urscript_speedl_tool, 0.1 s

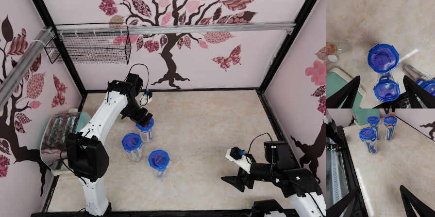R 226 693 276, -70 62 35, 46 1 89, 83. L -125 687 505, 12 98 18, 82 1 -57, 91. Camera 882, -2 77 64, 100 2 0

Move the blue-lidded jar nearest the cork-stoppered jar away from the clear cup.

speedl(in_tool([-0.004, -0.009, 0.007, 0.03, 0.00, -0.01]), a=5) # right
rq_move(27) # right
speedl(in_tool([0.070, -0.024, 0.015, 0.02, 0.09, 0.06]), a=5) # left
rq_move(0) # left
